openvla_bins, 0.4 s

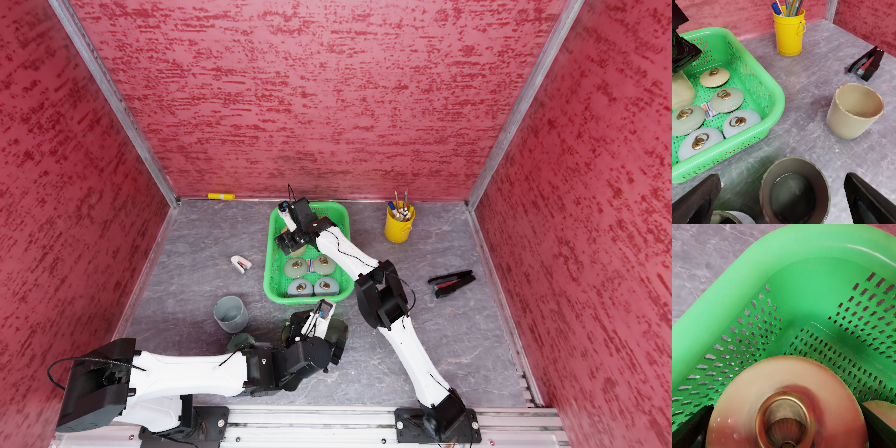R -141 43 1047, -41 11 90, 77 -49 41, 88. L -21 244 780, 42 -31 85, 87 39 -29, 88. Camera 923, 1 -62 -78

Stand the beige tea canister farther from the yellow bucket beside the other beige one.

128 129 129 128 128 127 138 128 128 128 128 128 128 255
